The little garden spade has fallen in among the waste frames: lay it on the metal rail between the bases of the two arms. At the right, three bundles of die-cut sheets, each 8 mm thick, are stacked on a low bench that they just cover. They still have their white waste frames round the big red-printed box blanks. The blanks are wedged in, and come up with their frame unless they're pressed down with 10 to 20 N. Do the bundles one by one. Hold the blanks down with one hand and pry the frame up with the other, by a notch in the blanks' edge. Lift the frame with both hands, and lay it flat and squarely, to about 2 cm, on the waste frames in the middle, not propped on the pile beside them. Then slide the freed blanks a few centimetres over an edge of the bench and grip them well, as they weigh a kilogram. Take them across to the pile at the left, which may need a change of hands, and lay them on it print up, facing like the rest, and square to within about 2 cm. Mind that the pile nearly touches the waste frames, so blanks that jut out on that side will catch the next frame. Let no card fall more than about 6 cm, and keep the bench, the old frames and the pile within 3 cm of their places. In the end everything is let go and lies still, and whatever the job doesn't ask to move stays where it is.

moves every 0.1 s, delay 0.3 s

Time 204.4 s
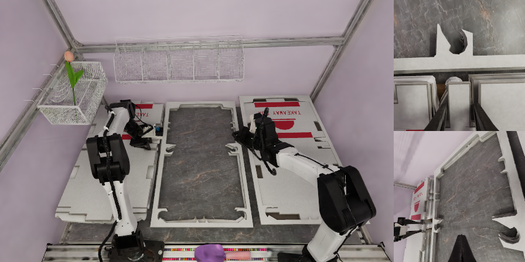C552 R538688385448552567568574496000 L441706384532595499497500400036

R534496495499500486500 L520483498500498494500
R534494493498499486500 L527483493499498494500
R535492491498499485500 L532483489499498493500
R542490490497499484500 L537483485498498493500
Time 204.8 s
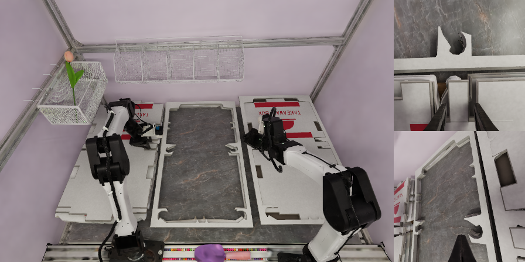C552 R550693385457562566577564491000 L442703384532595500497501400036

R534488492498499487500 L533488486497498493500
R533488488497498487500 L536493482497498492500
R533490484495497486500 L540498477496497491500
R539490481494497485500 L547500472496497490500
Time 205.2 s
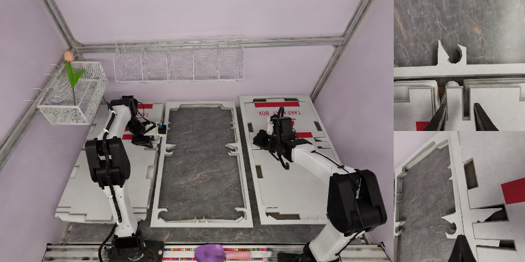C552 R560695383465569563583554488000 L446698382532595501496503400036

R533488485495497488500 L542497483499497490500
R532489481494496488500 L542497485500497490500
R532490477493495488500 L543499484500496490500
R537490473491495487500 L548501478499497490500
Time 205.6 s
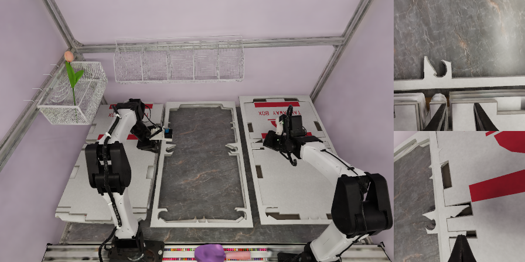C552 R574695380475577559590541485000 L455696373533594498496500400036

R529488477493496489500 L543499483499497490500
R527488475493495489500 L543498484499497489500
R527489470491494489500 L543499482499496489500
R533490466489494489500 L547501476498496489500
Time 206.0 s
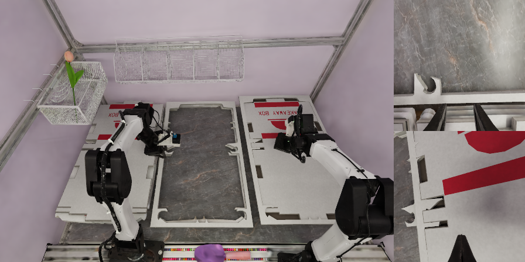C552 R585696375482583553594530484000 L464696366534594499496501400036

R527489472492495491500 L543499481498497490500
R525490469491494492500 L543498483499497489500
R523490465489493492500 L544499481498497490500
R527490460487492492500 L547501475497497490500
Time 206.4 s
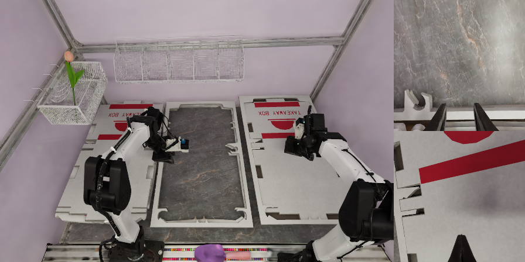C552 R595695368489589545597520484000 L473695359537593500496501400036

R521489467490494493500 L542499480497497490500
R519491463489493494500 L541499481497497490500
R518493460488492495500 L542499479497496490500
R521494454486491495500 L547500474497497490500
